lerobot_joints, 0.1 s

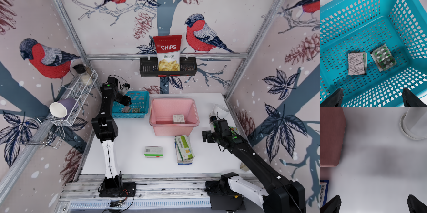R joints 14 60 42 -35 10 7, 278 -261 137, 60 0 -80, 5 -100 4, 86. L joints 7 135 140 -70 15 32, 543 317 168, 40 -22 -89, -48 -88 -1, 77. Camera -122 61 886, 65 0 -76, -1 -100 0
{"right_j1.pos": 14.5, "right_j2.pos": 59.6, "right_j3.pos": 41.8, "right_j4.pos": -35.4, "right_j5.pos": 9.9, "right_j6.pos": 7.2, "right_grip.pos": 99, "left_j1.pos": 7.1, "left_j2.pos": 135.2, "left_j3.pos": 139.7, "left_j4.pos": -70.4, "left_j5.pos": 15.3, "left_j6.pos": 31.8, "left_grip.pos": 88}

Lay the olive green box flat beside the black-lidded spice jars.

{"right_j1.pos": 25.5, "right_j2.pos": 59.2, "right_j3.pos": 47.0, "right_j4.pos": -41.9, "right_j5.pos": 18.3, "right_j6.pos": 17.5, "right_grip.pos": 100, "left_j1.pos": 7.1, "left_j2.pos": 135.2, "left_j3.pos": 139.7, "left_j4.pos": -70.4, "left_j5.pos": 15.3, "left_j6.pos": 31.8, "left_grip.pos": 88}
